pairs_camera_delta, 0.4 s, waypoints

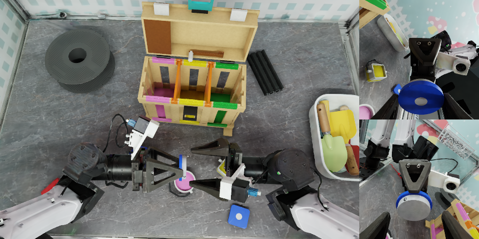R 36 104 543, -100 -4 2, 3 -98 -20, 72. L -7 107 550, 100 2 1, 0 17 -99, 57. Camera 729, -1 -33 -94

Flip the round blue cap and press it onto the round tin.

R: position x=+50 y=-1 z=+9 rotation rx=-10.1 ry=+5.1 rz=+7.1 grip=+1 | L: position x=-14 y=+15 z=+19 rotation rx=-3.4 ry=-10.2 rz=+3.5 grip=-7
